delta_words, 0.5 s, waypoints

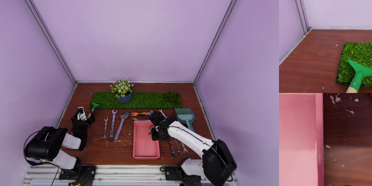R 111 810 317, -5 99 12, 100 5 -1, 36. L -396 772 479, -28 14 95, 96 12 26, 93. Camera 886, -1 76 65, 100 1 0

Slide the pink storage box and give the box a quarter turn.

R left 4 up 13 near 8 tipnear 2 tipleft 2 open 1 L tipaway 0
